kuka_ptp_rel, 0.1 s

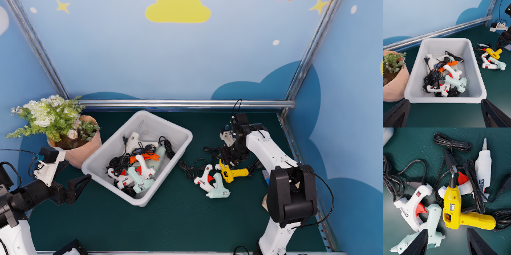R joints 11 101 81 -56 -9 -8, 364 -216 114, 19 19 -96, 33 -94 -12, 51. L joints 38 43 67 -75 57 46, 188 275 324, 79 -45 -43, -50 -87 1, 91. Camera -136 -52 895, 65 -1 -76, 0 -100 1

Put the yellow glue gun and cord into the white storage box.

R: PTP_REL {A1 -0.34, A2 0.24, A3 0.01, A4 -0.13, A5 -0.01, A6 -0.34}
R: GRIP(51.1)
L: GRIP(91.6)
